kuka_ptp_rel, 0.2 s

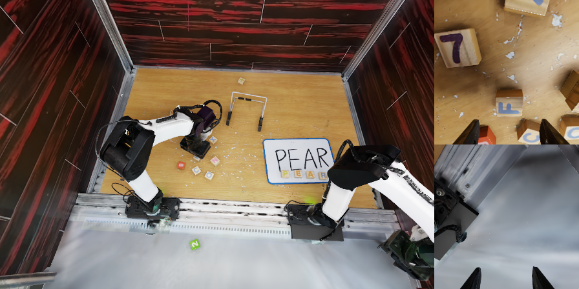R joints -135 72 65 -82 0 -86, -130 -440 174, 0 0 -100, -75 -67 0, 49. L joints -34 93 54 -50 0 -6, 222 157 48, 1 0 -100, -47 -88 -1, 54. Camera -173 49 889, 46 3 -89, 5 -100 0

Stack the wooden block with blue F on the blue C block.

R: GRIP(50.4)
L: PTP_REL {A1 0.00, A2 0.06, A3 -0.05, A4 0.07, A5 0.00, A6 -0.02}
L: GRIP(55.6)
